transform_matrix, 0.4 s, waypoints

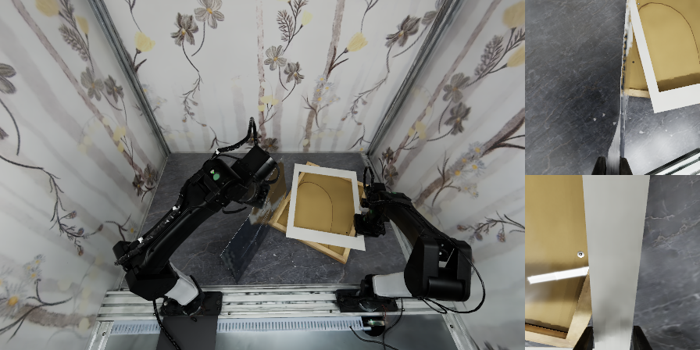R 219 -333 84, 0 -1 -100, -21 -98 1, 24. L 235 78 341, 48 -23 -85, -41 -91 2, 9. Camera -137 74 880, 64 -2 -77, -2 -100 1
right matrix: 0.979 -0.205 0.004 0.219 -0.205 -0.979 -0.009 -0.333 0.005 0.008 -1.000 0.084; gripper: 0.024
left matrix: 0.776 -0.412 0.478 0.235 -0.342 -0.911 -0.231 0.078 0.530 0.016 -0.848 0.341; gripper: 0.009

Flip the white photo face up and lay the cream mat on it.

right matrix: 0.979 -0.204 0.004 0.219 -0.204 -0.979 -0.009 -0.332 0.006 0.008 -1.000 0.084; gripper: 0.020
left matrix: 0.795 -0.405 0.451 0.229 -0.350 -0.914 -0.204 0.080 0.495 0.004 -0.869 0.334; gripper: 0.000
